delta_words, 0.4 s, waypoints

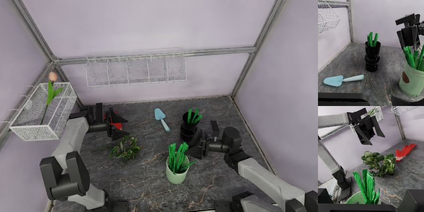R 116 670 306, -98 9 16, 18 44 88, 40. L -173 636 413, 95 18 26, 27 -2 -96, 74. Camera 858, -1 75 66, 100 2 0

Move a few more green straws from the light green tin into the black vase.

R left 16 up 3 away 10 tipaway 2 cw 1 tipleft 1 open 2 L right 0 close 1
